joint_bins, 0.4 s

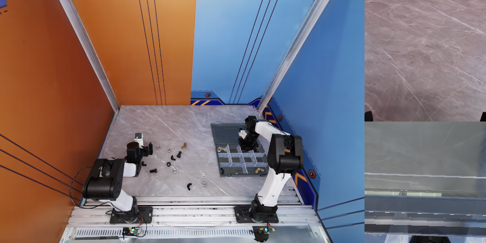R joints -5 112 78 -58 -1 -7, 345 -331 39, -3 1 -100, 4 -100 -1, 23. L joints 0 91 20 44 -1 2, 377 305 70, 90 1 -44, -1 -100 -5, 95. Camera -123 56 875, 65 0 -76, 0 -100 0

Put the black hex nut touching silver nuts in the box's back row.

128 130 122 136 128 128 0 128 128 128 128 128 128 253
